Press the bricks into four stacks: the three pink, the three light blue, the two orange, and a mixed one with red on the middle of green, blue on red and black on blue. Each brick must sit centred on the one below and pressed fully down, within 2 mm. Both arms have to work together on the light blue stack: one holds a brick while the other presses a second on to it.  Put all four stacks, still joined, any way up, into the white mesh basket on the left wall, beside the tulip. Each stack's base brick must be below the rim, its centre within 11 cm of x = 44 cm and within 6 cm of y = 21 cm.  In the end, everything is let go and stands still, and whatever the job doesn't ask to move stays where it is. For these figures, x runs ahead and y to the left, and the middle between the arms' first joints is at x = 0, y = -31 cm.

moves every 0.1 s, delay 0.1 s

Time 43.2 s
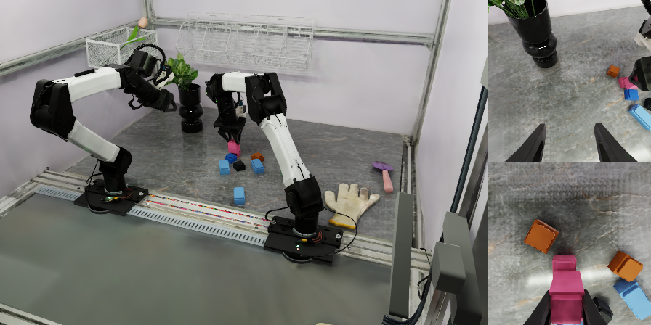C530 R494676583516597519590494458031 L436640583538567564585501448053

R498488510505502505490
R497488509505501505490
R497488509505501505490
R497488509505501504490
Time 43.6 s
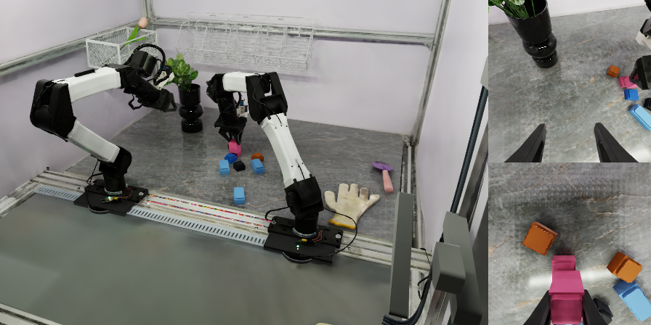C530 R494676583515597519590494457031 L436640583538567564585501448053

R497489509505501504490
R496489507504500504490
R495489505503500504490
R495490502502499503490
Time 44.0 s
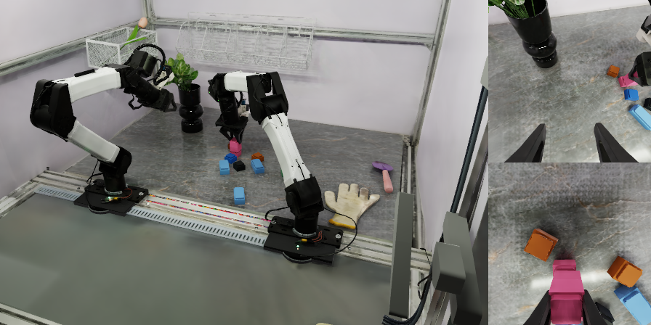C530 R495675585514597521589497455031 L436640583538567564585501448053

R495492501
R496495501
R497497501
R497498501
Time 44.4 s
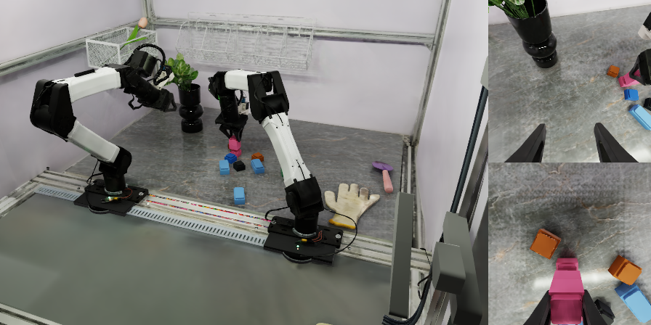C530 R494674585513597522589499455031 L436640583538567564585501448053

R498498501
hold
hold
R500502499
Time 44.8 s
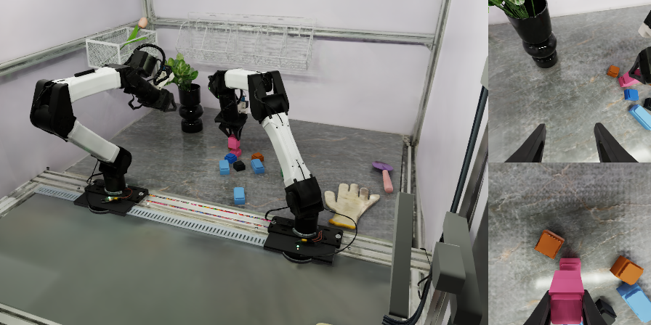C530 R494673586511597523589500455031 L436640583538567564585501448053

R500502499
R501502499
R501502499
R501503499
R501502498
R503502499500501500490
R505501499
R504502499
R504501499
R503499500
R503499500
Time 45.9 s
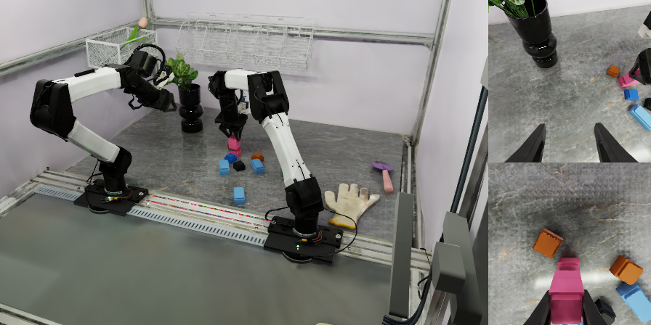C530 R494673585512597523589499455031 L436640583538567564585501448053

R503499500
R503498500
R502498501
R501498502
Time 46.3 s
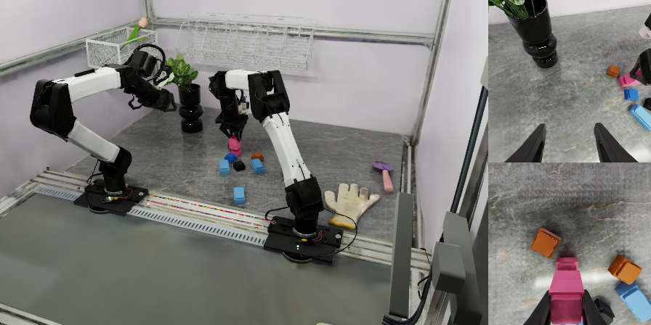C530 R494673585512597523589500455031 L436640583538567564585501448053

hold
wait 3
R501502500
R502503501
R501505501
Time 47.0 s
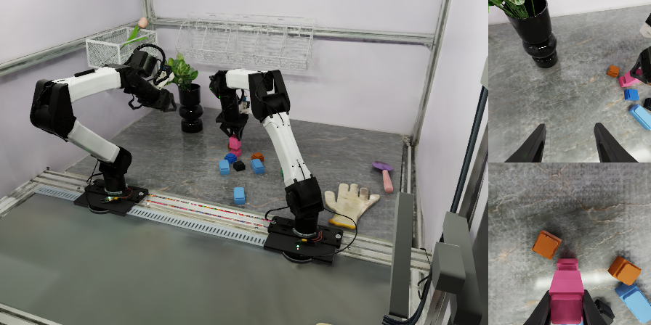C530 R495673585512597523589500455031 L436640583538567564585501448053

R501505500
R500505500
R500506499
R500505500
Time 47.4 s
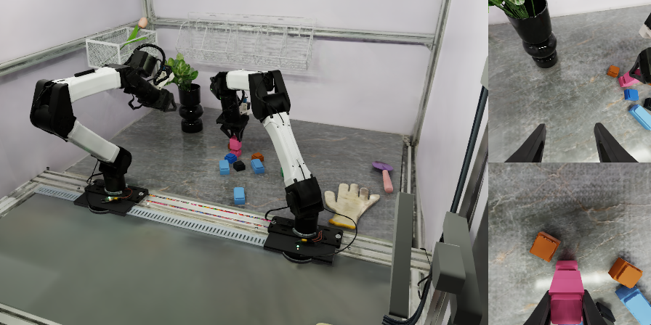C530 R495674586512597523589500454031 L436640583538567564585501448053

R500506500
R500505500
R500505499
R500505499
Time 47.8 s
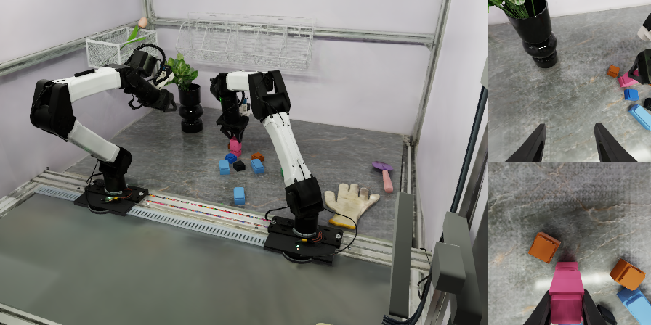C530 R495675586512597523589500454031 L436640583538567564585501448053

R500504500
R500504500
R500505500
R500504499
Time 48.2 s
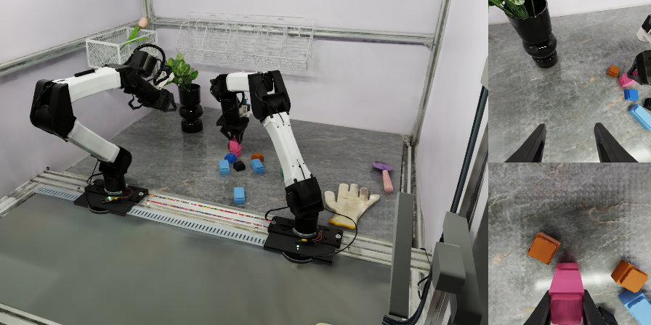C530 R495676586511596524589501454031 L436640583538567564585501448053

R500504499
R500504499
R500504498
R501504498
R500504499
R500504499
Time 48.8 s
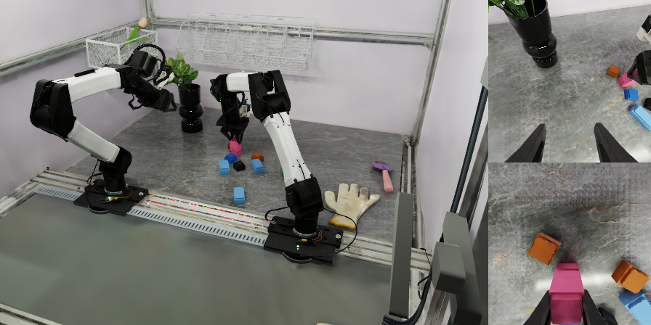C530 R495676586511596524589501454031 L436640583538567564585501448053

R500504499
R500504499
R501504499
R501504499
R500503499
R500503499
R500506499496500498490
R500508500492500497490
R500511500491500497490
R501514497490500497490
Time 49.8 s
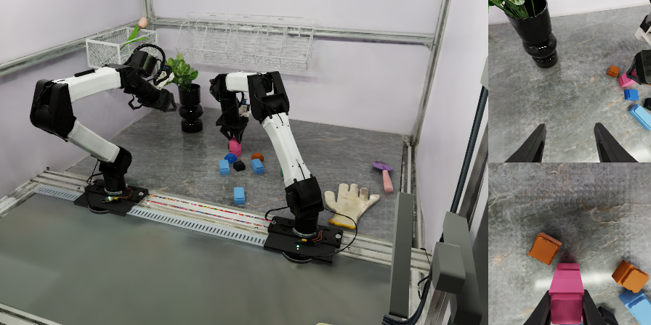C530 R494676587512597522589500455031 L436640583538567564585501448053

R504516492494500498490
R504518490497500499490
R504519489499500500490
R503516490501500501490
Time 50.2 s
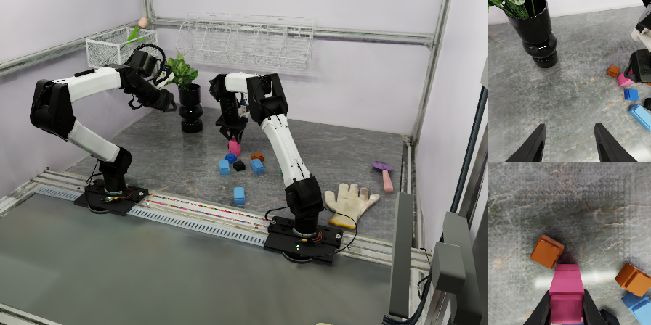C530 R494677587511597522589500455031 L436640583538567564585501448053

R502515492497500499490
R502516493493500497490
R501515494492500497490
R502515493492500497490
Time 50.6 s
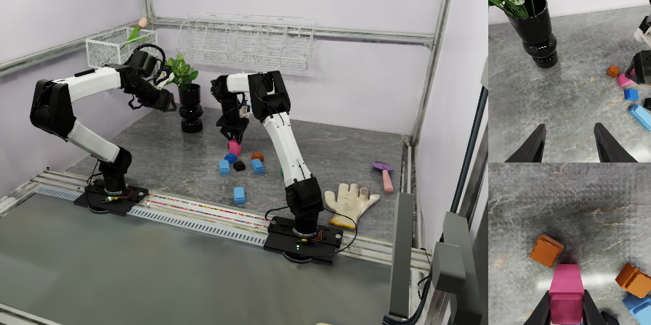C530 R494677587510597524589502455031 L436640583538567564585501448053

R502508494496500498490
R501500496499500499490
R501500497
R502501496
R502501496
R502501496
R502501496
R502501496
R502501496
R502501496
R501501497
R501501498
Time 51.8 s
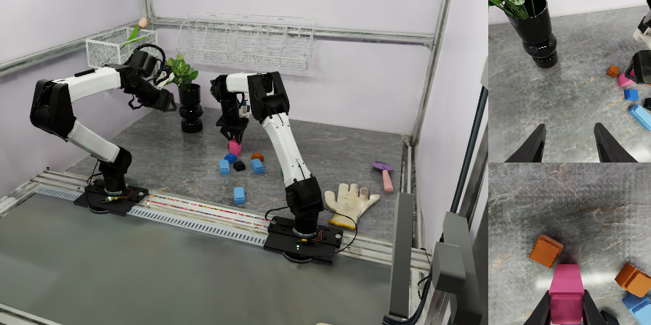C530 R495677587511597523589501455031 L436640583538567564585501448053

hold
hold
hold
R501500499500500499523
R501500499500500499523
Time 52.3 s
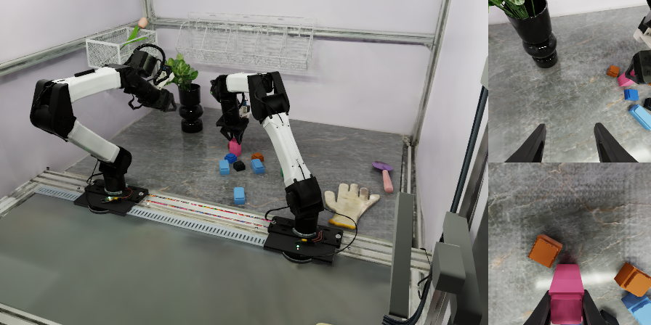C530 R495677586511597523589501455033 L436640583538567564585501448053

R501500499500500499518
R498496506
R497495508504500501500
R497495508504500501500
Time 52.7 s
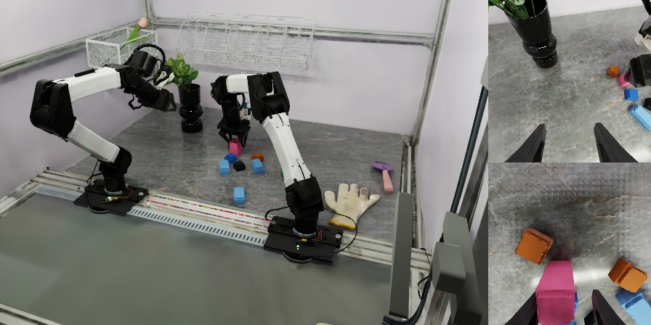C530 R496679584513597519589497455053 L436640583538567564585501448053

R497495508504500502500
R497481507504500502500
R497467506503500501500
R500455501505499499500
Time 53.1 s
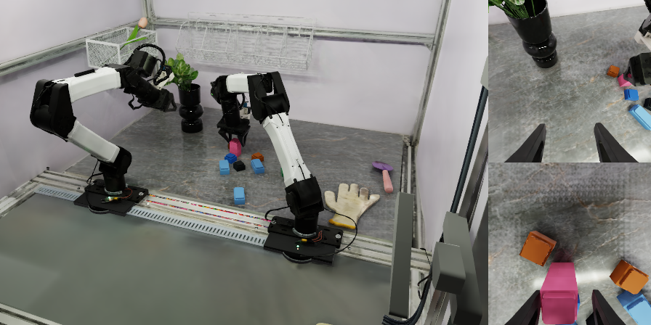C530 R495676586512597521589499455053 L436640583538567564585501448053

R504453495505498497500
R509460486504497494500
R514464475504492495500 L509503501501499499500
R518467467505487497500 L518506502502499498500
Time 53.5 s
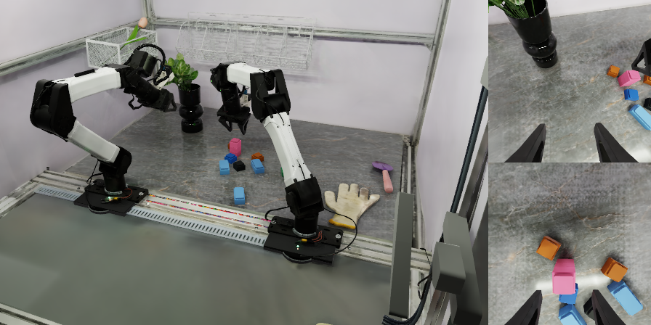C530 R497665586514595527589500455053 L436640583538567564586501448053

R522474461504483498500 L526509503503498498500
R521480466505481500500 L532513505503497497500
R519489471504480501500 L536513508505495497500
R518496471503480502500 L538512510506493495500
